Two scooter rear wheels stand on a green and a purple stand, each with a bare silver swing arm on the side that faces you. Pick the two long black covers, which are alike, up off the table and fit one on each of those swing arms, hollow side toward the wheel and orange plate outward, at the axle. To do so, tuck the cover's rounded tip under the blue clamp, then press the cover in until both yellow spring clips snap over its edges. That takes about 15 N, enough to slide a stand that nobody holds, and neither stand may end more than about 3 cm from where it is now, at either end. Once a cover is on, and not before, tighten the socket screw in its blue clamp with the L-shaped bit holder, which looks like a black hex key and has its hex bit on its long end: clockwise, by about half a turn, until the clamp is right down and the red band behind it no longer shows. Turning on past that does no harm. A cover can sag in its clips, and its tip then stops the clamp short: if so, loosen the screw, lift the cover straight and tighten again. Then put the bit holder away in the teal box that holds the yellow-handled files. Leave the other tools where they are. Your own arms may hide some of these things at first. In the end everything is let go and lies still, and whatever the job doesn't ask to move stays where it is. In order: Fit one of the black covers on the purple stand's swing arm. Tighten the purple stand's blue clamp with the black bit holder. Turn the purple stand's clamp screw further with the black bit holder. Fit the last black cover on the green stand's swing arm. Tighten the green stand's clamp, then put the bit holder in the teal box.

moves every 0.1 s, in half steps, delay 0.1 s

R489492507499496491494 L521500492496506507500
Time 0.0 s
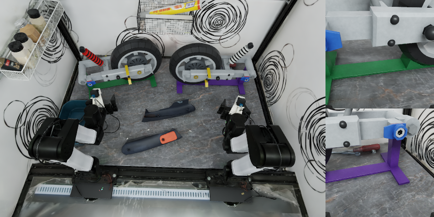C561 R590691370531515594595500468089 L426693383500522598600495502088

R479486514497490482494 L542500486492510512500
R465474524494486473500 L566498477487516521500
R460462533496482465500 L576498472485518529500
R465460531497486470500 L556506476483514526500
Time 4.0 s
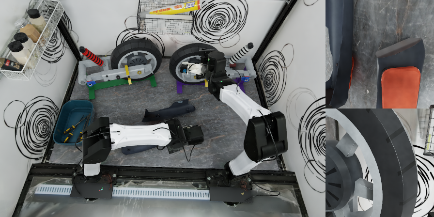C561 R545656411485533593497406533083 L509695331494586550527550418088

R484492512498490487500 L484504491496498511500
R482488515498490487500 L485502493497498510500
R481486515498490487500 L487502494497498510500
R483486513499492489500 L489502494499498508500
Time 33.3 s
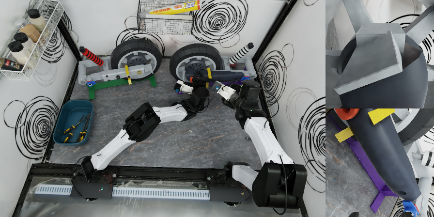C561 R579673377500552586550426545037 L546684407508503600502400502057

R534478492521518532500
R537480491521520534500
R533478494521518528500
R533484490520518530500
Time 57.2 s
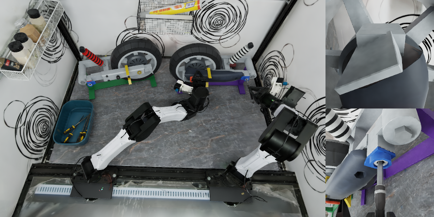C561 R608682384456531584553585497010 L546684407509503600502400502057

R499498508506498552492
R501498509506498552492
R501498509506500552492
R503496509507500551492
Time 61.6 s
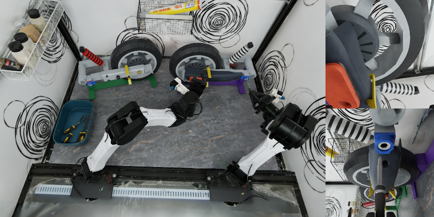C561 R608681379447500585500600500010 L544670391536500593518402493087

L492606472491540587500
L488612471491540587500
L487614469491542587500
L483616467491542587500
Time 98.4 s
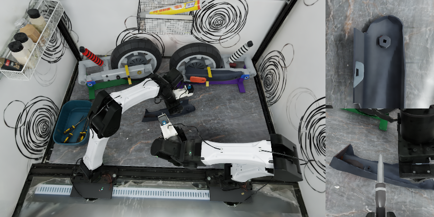C561 R504678332481550585592479533010 L519699371538592512528501404087

R447514502506508513492
R448516506506510513492
R445520508506510514492
R428530508504510514492
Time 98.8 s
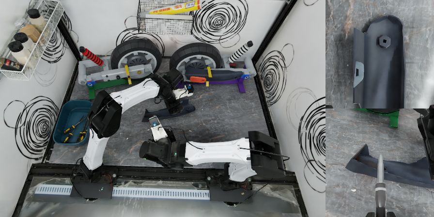C561 R494683332481551584593483531010 L519699371538592512528501404087

R448524504505506510492
R451528508503506511492
R449534509500508513492
R435546513498508512492
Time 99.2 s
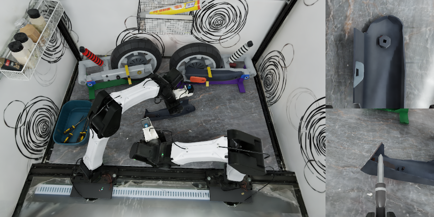C561 R485690333481552583595488529010 L519699371538592512528501404087

R453538510501508509492
R463544516499508508492
R466550521499512510492
R459562529497514510492
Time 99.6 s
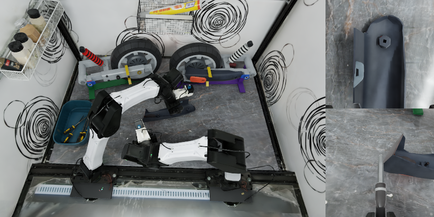C561 R477698334481555582596492527010 L519699371538592512528501404087

R474546523499512508492
R486544523500510506492
R493536521502510507492
R491542522503510505492
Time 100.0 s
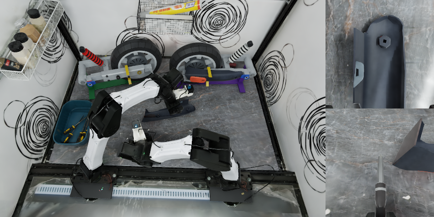C561 R472706337483558580597497523010 L519699371538592512528501404087

R496536520503508503492
R500530513504506501492
R501522511506504502492
R503522509506504500492
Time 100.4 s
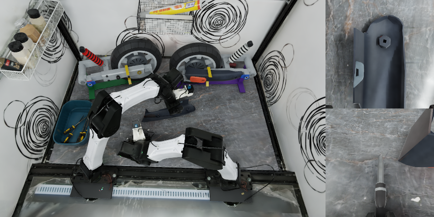C561 R471712338484559579598499520010 L519699371538592512528501404087

R505522510507504498492
R510522509507504498492
R510522507507504498492
R512524508508504496492
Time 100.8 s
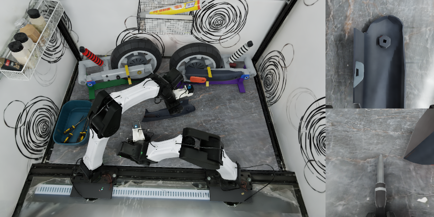C561 R470714339483559579598501520010 L519699371538592512528501404087

R515524507506504494492
R517526506506504494492
R517522506506504494492
R517518507506504494528
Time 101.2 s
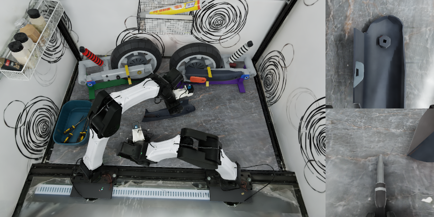C561 R469716339483559579598502520010 L519699371538592512528501404087

R517516506506504494528
R519516506506504494521
R519516506506504494500
R519516506507504492500
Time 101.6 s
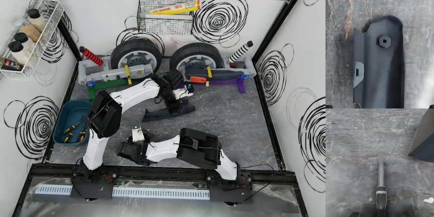C561 R469716339482558579598503520036 L519699371538592512528501404087

R522516505507502492500
R520510504507502492500
R513502504506502494500
R503496505
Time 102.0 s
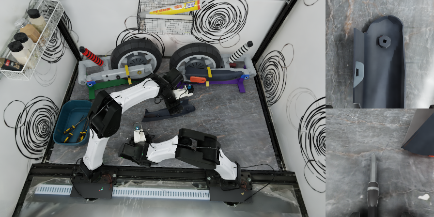C561 R471718339485558580598500519036 L519699371538592512528501404087

R499496504
R497496501
R496496501
R496496501
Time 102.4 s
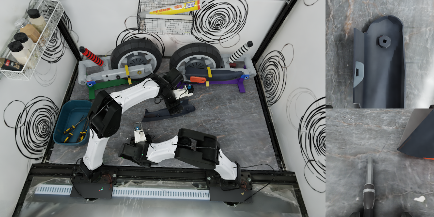C561 R472718340486557581598498518036 L519699371538592512528501404087

R496496499
R496496499
R496496499
R496498499
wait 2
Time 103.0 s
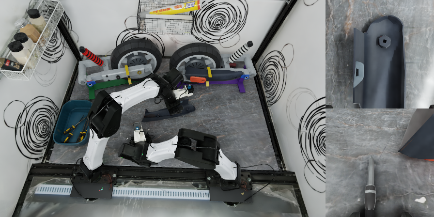C561 R471718340486556581598498518036 L519699371538592512528501404087

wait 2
L504512499
L506524500498502499500
L510542503
L510558503
L509560499496502501500
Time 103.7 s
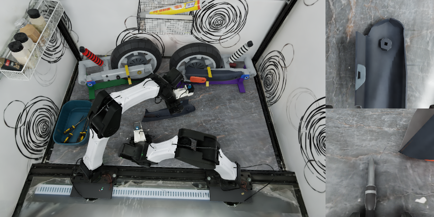C561 R471718340486556581598498518036 L520700372539591513528501404087

L509568499496504501500
L509568499495504503500
L511566499495504503500
L509558497495504503500
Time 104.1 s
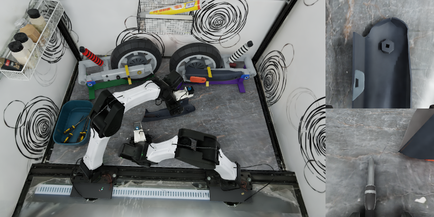C561 R471718340486556581598498518036 L520704373540591513528502404087

L508554496495504503500
L506552494495504503500
L508554494493504502500
L505556491493504502500
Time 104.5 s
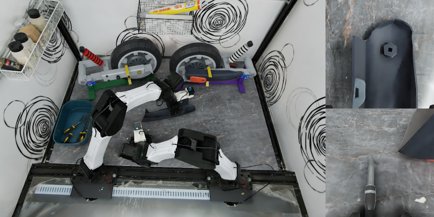C561 R471718340486556581598498518036 L521707374540591513528502404087

L505556491492504504500
L507552492494504504500
L507546492495504503500
L505542491495504503500
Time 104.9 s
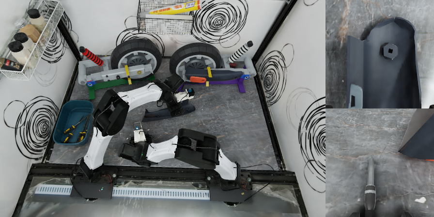C561 R471718340486556581598498518036 L522710374540591512528501404087

L505536491495504503500
L503536490495502503500
L501536490494502504500
L501536490494504504500
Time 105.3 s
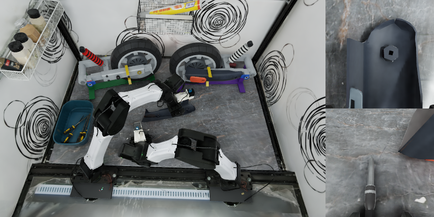C561 R471718340486556581598498518036 L522710374541590513528501404087

L499534489494502504500
L499524491
L499510496
hold
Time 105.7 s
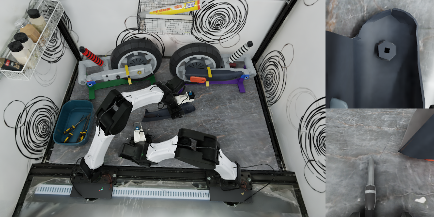C561 R471718340486556581598498518036 L522715372539592510527499404087

hold
hold
L500498500500500500460
L499498502500500500460
